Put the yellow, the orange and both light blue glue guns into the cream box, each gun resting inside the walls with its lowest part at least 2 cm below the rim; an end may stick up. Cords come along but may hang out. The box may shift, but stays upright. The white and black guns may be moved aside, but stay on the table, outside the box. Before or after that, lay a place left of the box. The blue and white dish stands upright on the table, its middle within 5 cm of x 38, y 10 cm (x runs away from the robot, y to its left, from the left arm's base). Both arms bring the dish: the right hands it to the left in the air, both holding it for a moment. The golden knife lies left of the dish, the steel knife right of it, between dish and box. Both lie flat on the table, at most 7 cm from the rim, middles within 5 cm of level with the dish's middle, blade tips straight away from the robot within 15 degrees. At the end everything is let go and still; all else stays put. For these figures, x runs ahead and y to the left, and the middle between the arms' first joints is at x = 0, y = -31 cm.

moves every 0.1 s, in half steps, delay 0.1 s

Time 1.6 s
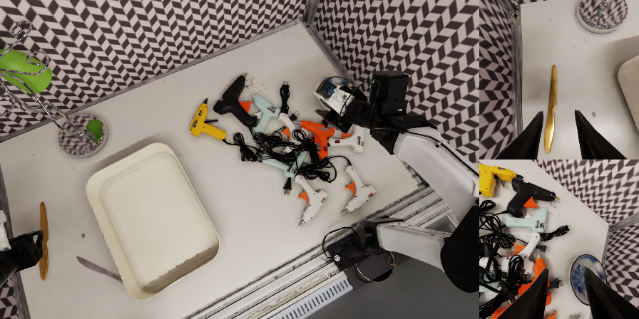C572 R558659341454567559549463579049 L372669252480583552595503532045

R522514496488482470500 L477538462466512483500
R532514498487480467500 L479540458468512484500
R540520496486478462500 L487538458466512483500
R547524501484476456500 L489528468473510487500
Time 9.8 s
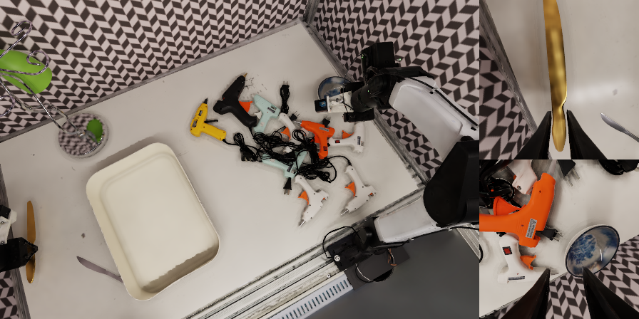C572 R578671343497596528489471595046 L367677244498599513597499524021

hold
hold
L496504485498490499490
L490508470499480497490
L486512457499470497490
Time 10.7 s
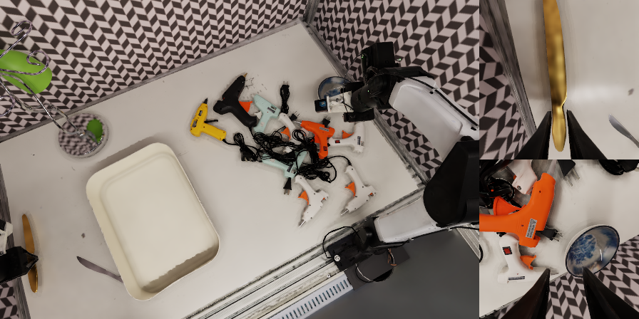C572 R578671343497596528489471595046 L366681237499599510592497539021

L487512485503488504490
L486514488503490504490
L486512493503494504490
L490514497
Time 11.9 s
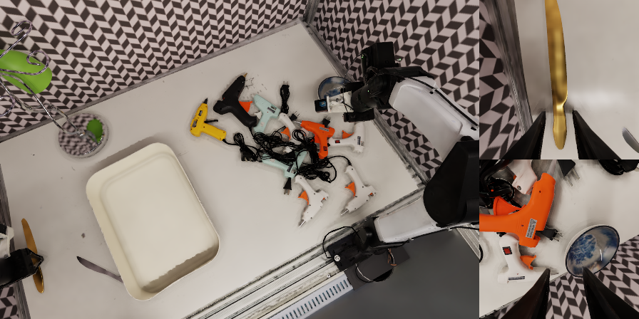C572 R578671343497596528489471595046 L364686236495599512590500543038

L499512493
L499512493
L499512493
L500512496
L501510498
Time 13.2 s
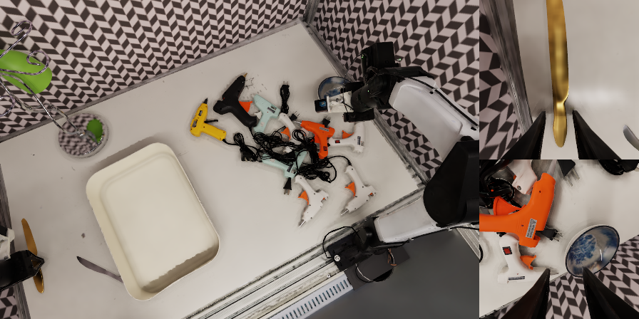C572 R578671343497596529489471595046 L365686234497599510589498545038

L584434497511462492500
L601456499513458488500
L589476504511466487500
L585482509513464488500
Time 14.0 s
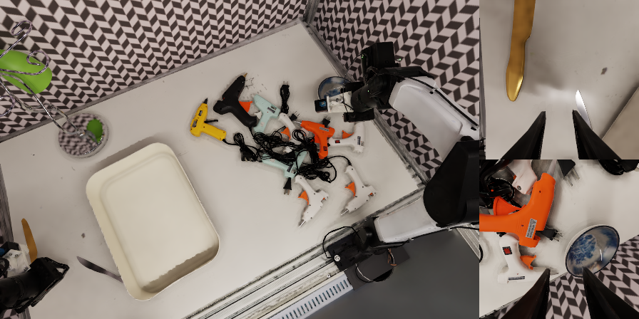C572 R578671343497596529489471595046 L389679230503599513568489572038

L568482512514466494500
L565482513514466494500
L561482513515468496500
L559484512513470496500
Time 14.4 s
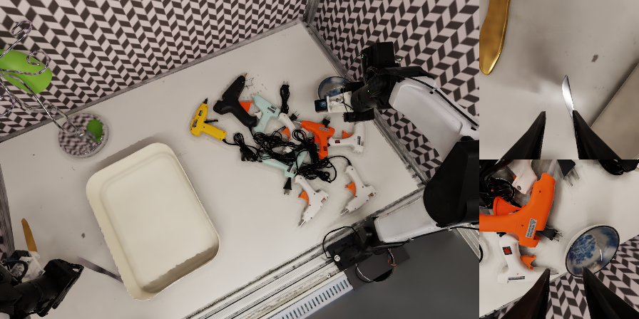C572 R578671343497596529489471595046 L400678229503599517555484582038

L550482512513474497500
L530484513510482498500
L526488511510486498496
L526488511510488498500
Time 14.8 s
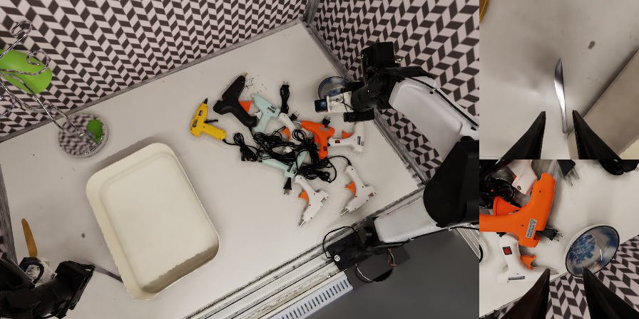C572 R578671343497596529489471595046 L407678229503598520545481588037

L529488510510490498500
L526486511509490500500
L524486510509490500500
L524488510507492499500
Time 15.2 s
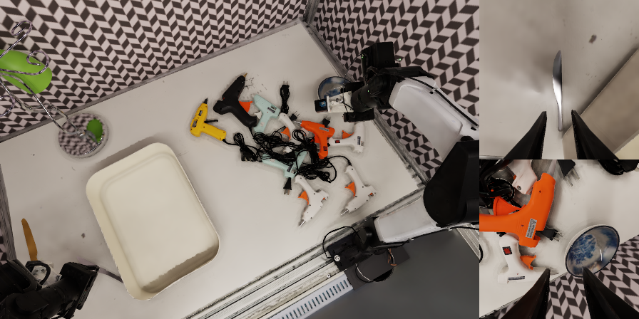C572 R578671343497596529489471595046 L410678229503598521539479590035

L523488507507492499500
L518488509507494499500
L514488507507496499500
L509488509506500501500
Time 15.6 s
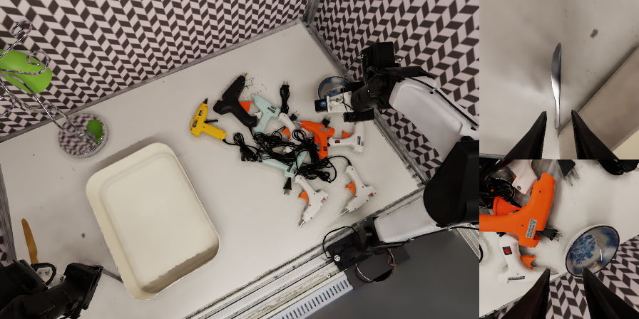C572 R578671343497596529489471595046 L413678229503598522535479591035

L509488509506502501500
L509488509506502501500
L507488508506502501500
L506490505506502501500
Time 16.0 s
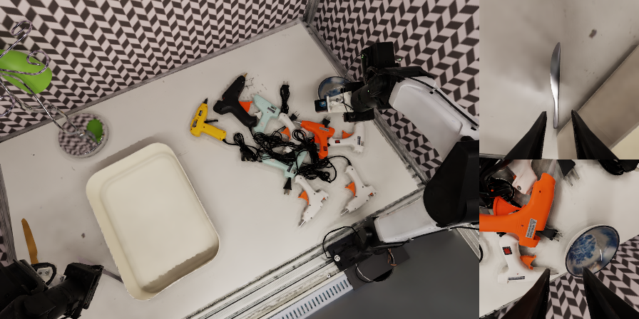C572 R578671343497596529489471595046 L413677230503597523534478591035

L505494503
L504498502
hold
hold
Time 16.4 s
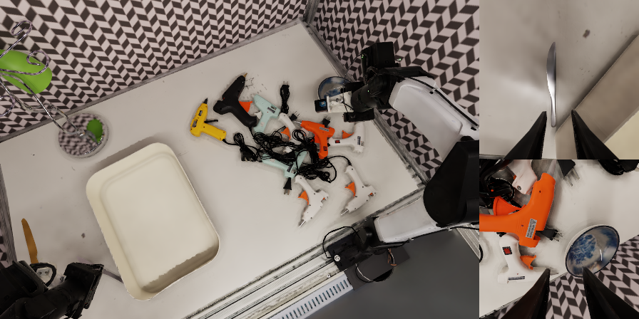C572 R578671343497596529489471595046 L414676230503597525535476591035

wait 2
L501518498496502496500
L504534497496504491500
L504544497493504487500
L504540497495504488500
L500532500498504495500
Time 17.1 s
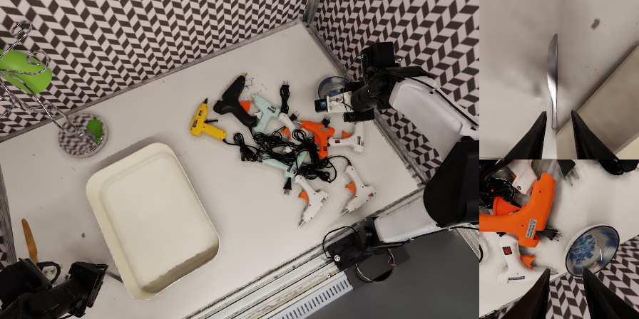C572 R578671343497596529489471595046 L415680230508597522534476591035

L497526501
L498526499
L496526500
L496526500
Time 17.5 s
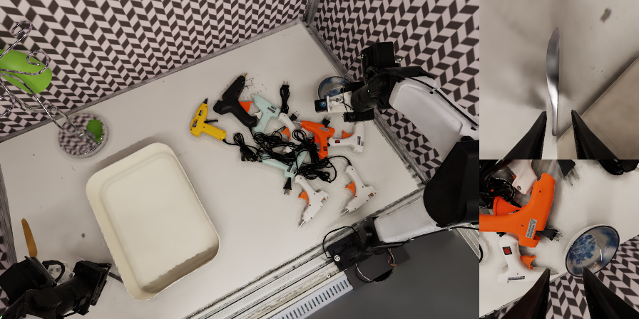C572 R578671343497596529489471595046 L416684230509597522535476591035

L496526500
L496522498
L496516498
L499516497
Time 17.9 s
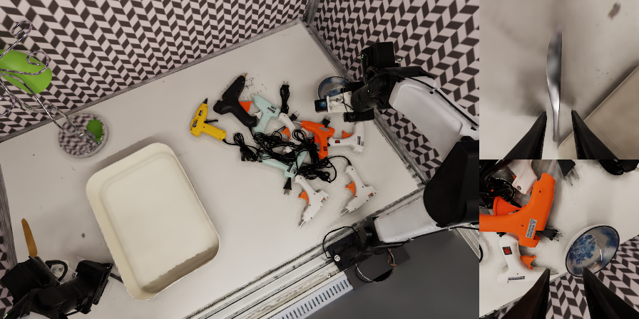C572 R578671343497596529489471595046 L415686230509597522535476591035

L499516497
L499516497
L499516497
L499516497
L499516497
L499516497
L499516497498502499465
L497516496498502499465
L497512496498502499486
L501510494
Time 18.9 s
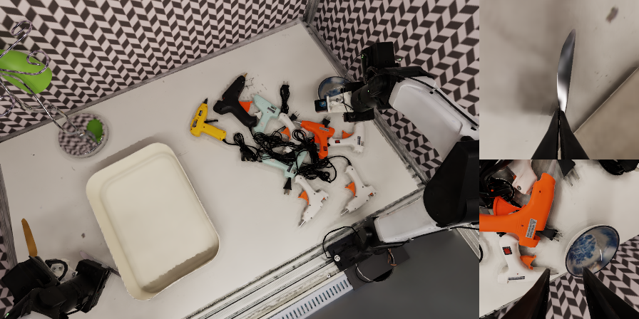C572 R578671343497596529489471595046 L415686231509597523535475590000

L502510492
L502510492
L504488493
L504466493
L502446496
L499428497
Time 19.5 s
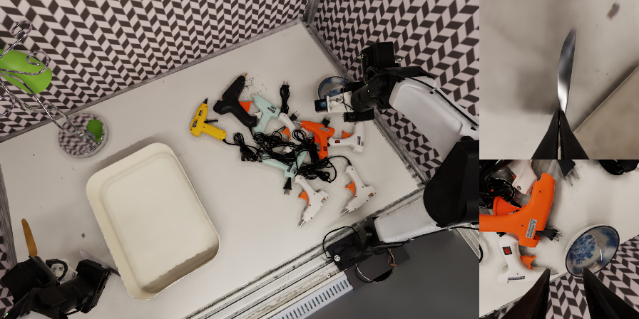C572 R578671343497596529489471595046 L415685231510597522535476590000

L498440499
L501462494
L504482491
L504486493
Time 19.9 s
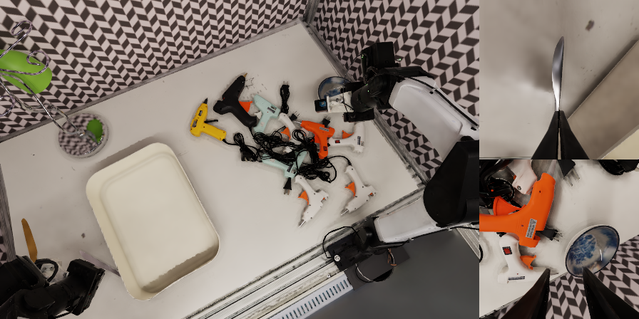C572 R578671343497596529489471595046 L415679231509597523535475590000

L499486497
L496484498
L496486500
L495488502
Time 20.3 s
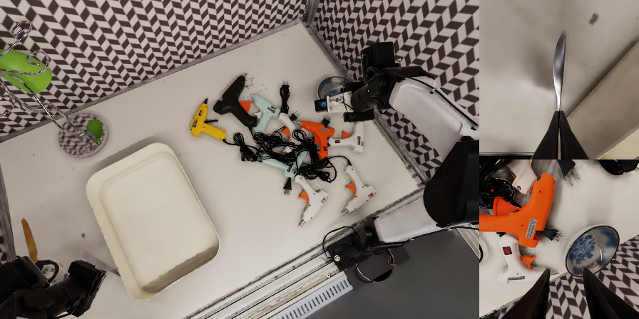C572 R578671343497596529489471595046 L416678230511597522535476591000

L497494501
hold
hold
hold
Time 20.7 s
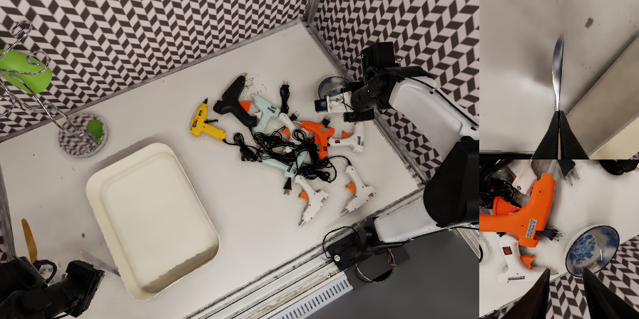C572 R578671343497596529489471595046 L415677231510597522535476590000

L497502501492502494514
L499506502484506487508
L501512503474508480513
L509522496465512471506
L516524490461512467514
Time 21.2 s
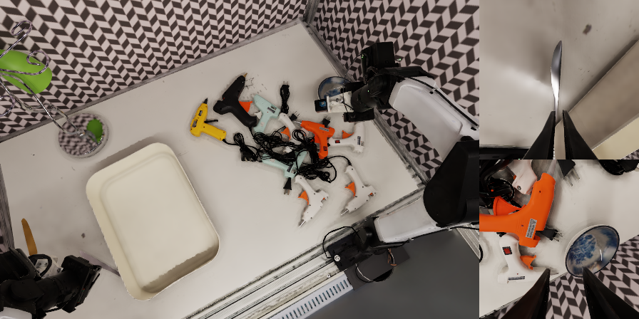C572 R578671343497596529489471595046 L413677232515598516536480591013

L520524487459514466510
L523526485463512470511
L524530483467510472506
L523532480477506479500
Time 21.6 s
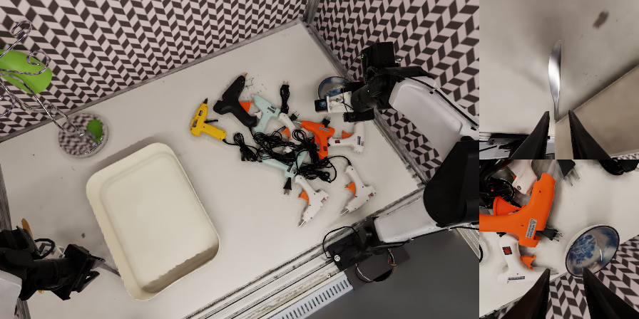C572 R578671343497596529489471595046 L413680234527596499539490591028

L521530481483504485500
L518528482489502490500
L517528484490502493500
L516534486490502493500
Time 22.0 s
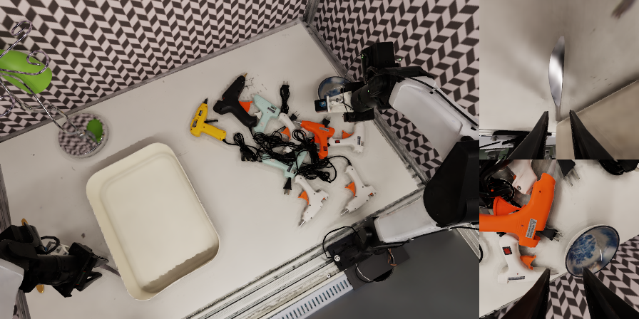C572 R578671343497596529489471595046 L413682233531595494540492591029

L516538486490502493500
L515538487491502491500
L515530487493502492500
L515524487494502495500
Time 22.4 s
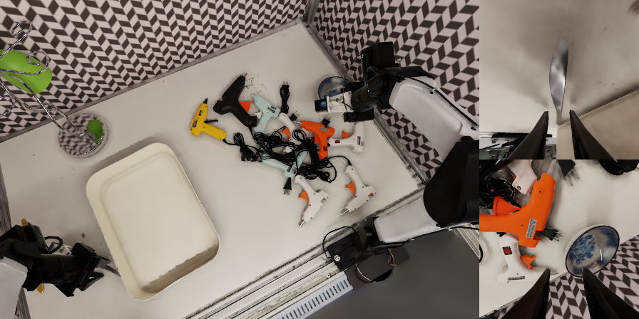C572 R578671343497596529489471595046 L414684233532594493541493591029

L515520487494500495500
L517520488492500494500
L514518489494500495500
L514516489494500495500
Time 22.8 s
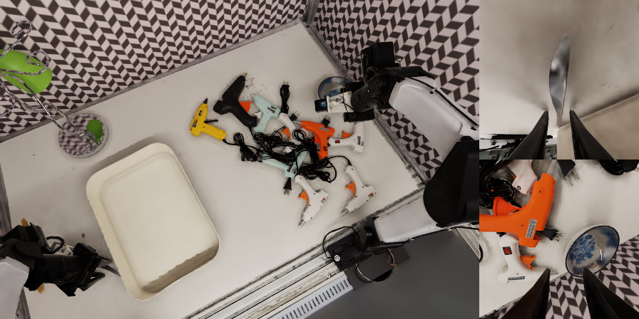C572 R578671343497596529489471595046 L414686233532594492541494591029

L509510491496500496500
L508508493
L508508493
L508508493496500496470
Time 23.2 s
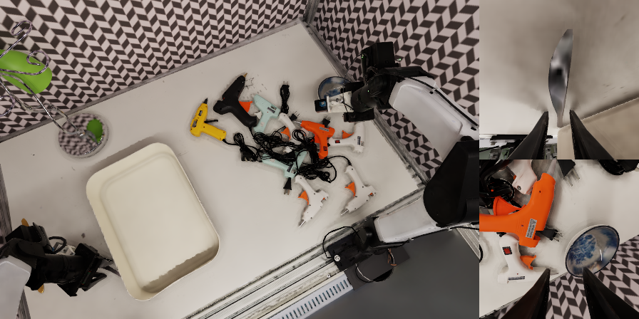C572 R578671343497596529489471595046 L414686232533594491541494591029

L508508493496500496470
L507508495497500496488
L508508497497498496490
L508508497497498496490
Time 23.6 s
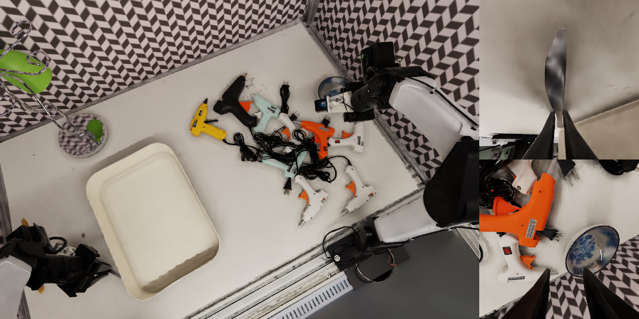C572 R578671343497596529489471595046 L414686232533594490542495591011

L508508497497500496490
L500486500
L493466505
L487448509
L482434509
L494452499496498494490
L504470491495498493490
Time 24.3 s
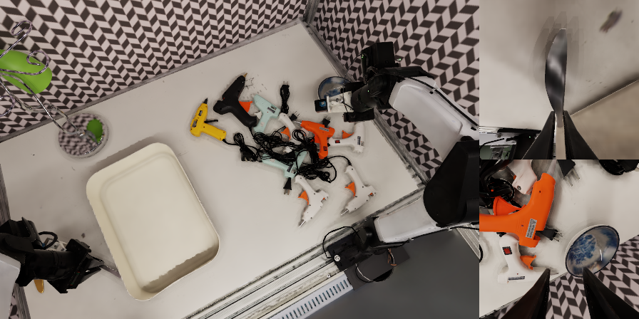C572 R578671343497596529489471595046 L411680235531595492542494590011

L510484485495498493490
L505488489496498494490
L504490493
L504490493
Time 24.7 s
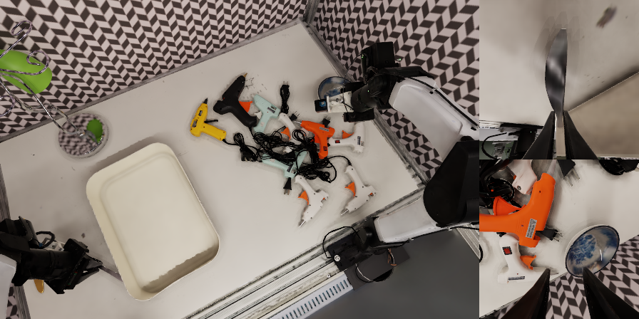C572 R578671343497596529489471595046 L412679234533594490542495591011

L500490496
L499492497
L499494502
hold
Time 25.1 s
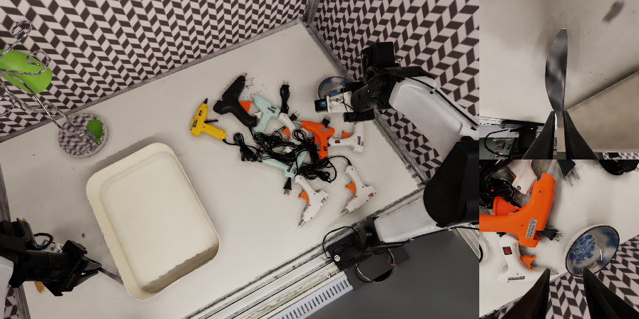C572 R578671343497596529489471595046 L412678233534593489542495591011

hold
hold
hold
L495500515504512497490
L488500528506522496490
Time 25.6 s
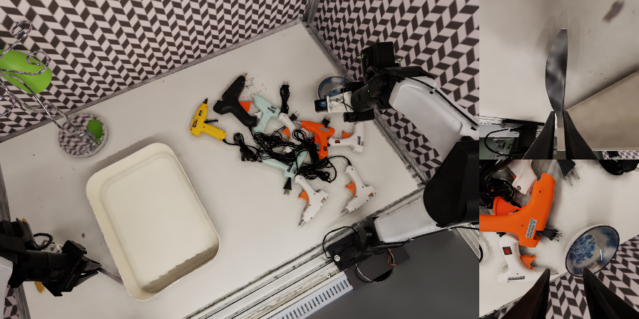C572 R578671343497596529489471595046 L412677233534593489542495591011

L481504542510534494490
L483508547509542491490
L487510549511550487490
L488508550511552487490
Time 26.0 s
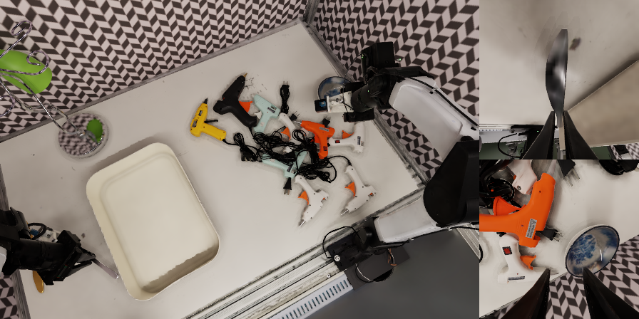C572 R578671343497596529489471595046 L407677240534594489554490583011

L489506548511552487490
L489506548511554487490
L490508547510554485490
L493510541510552485490
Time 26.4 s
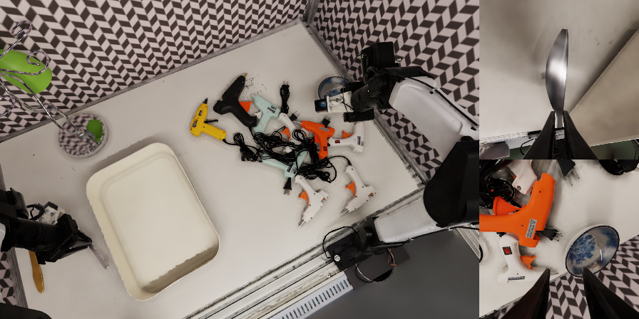C572 R578671343497596529489471595046 L402678249534593487573483567011

L501510525504540487490
L505514516504534488490
L507518513503528490490
L505520512502522492490
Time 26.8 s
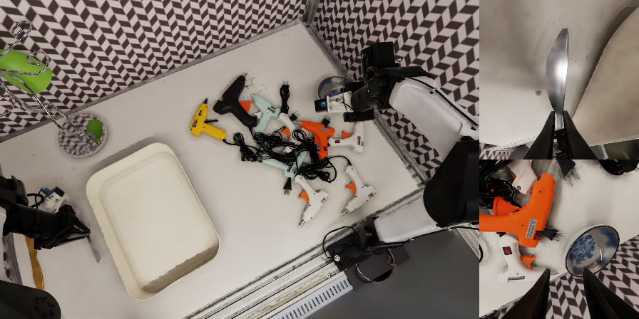C572 R578671343497596529489471595046 L400679255535592485583477550011

L507524508499514493490
L509526504498510495490
L509528504497506496490
L507528504
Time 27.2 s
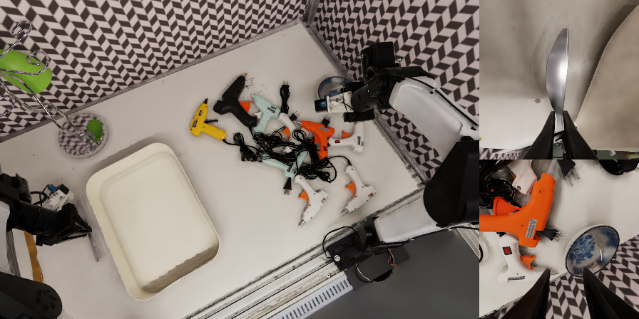C572 R578671343497596529489471595046 L400681256536592483586475545011

L506532505
L504536504
L504532504
L505530503500502500517
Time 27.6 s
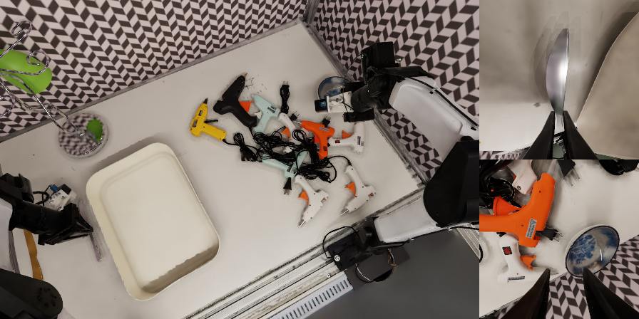C572 R578671343497596529489471595046 L400682256537591482586474545011

L507524504500502500517
L507522504498502499514
L504518504
L504518504
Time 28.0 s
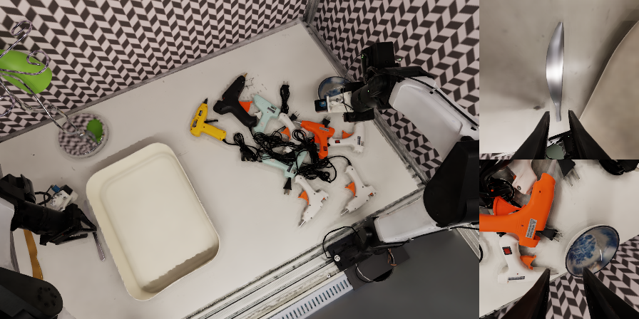C572 R578671343497596529489471595046 L400683256537591482586474545026

L504518504
L504514502
L503508499
hold
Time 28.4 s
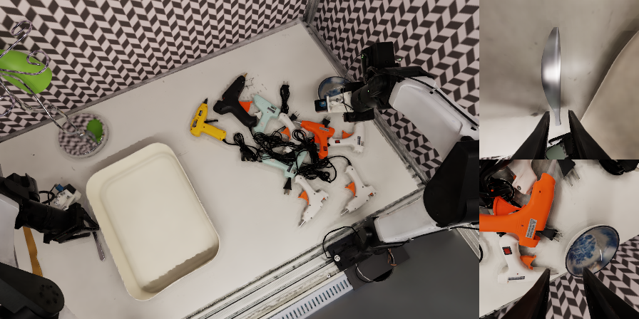C572 R578671343497596529489471595046 L401685256537591482586474544026

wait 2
R506518519 L500472500
R510534538 L498442499
R508532538 L498442499
R504534536 L503422499506500505500
